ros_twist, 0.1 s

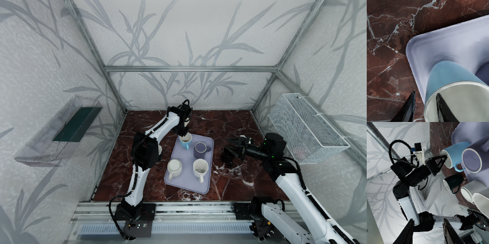R 262 -163 255, 49 84 -23, -45 2 -89, 37. L 418 75 104, 14 -4 -99, -49 -87 -3, 28. Camera -49 60 799, 64 0 -77, 0 -100 0

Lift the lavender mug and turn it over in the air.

right_twist: {linear: {x: 0.000, y: 0.000, z: 0.000}, angular: {x: 0.00, y: 0.00, z: 0.00}}
right_gripper: {position: 0.036}
left_twist: {linear: {x: -0.003, y: 0.000, z: 0.069}, angular: {x: 0.00, y: 0.00, z: 0.00}}
left_gripper: {position: 0.028}
